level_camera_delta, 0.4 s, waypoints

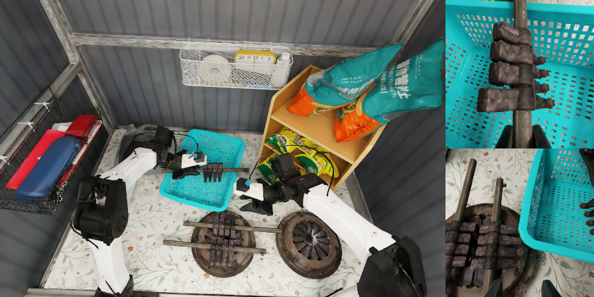R 81 694 324, -73 68 5, 6 -2 100, 33. L -87 753 488, 69 70 16, 3 20 -98, 16. Camera 871, 2 78 62, 100 -2 0

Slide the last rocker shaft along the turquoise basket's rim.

R500500499499501500501 L508485475503506493484
